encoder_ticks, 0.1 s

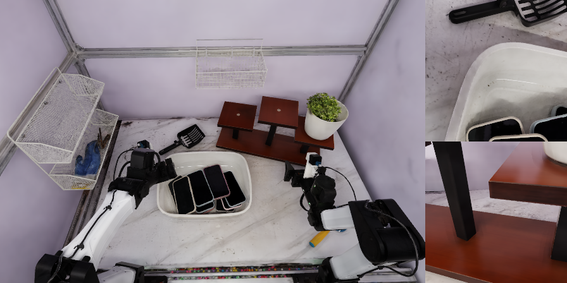R joints 2 89 17 64 0 3, 387 -284 125, 99 4 -16, 4 -100 -5, 89. L joints -11 70 50 -24 -2 -25, 347 239 163, 70 -11 -71, 13 -95 28, 89. Camera -116 57 878, 64 -1 -77, -2 -100 0
2075,3065,2245,2776,2045,2087,89,1919,2843,2612,1774,2024,1764,89

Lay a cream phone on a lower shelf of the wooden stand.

2075,3065,2245,2776,2045,2087,89,1889,2885,2683,1578,2106,1648,89
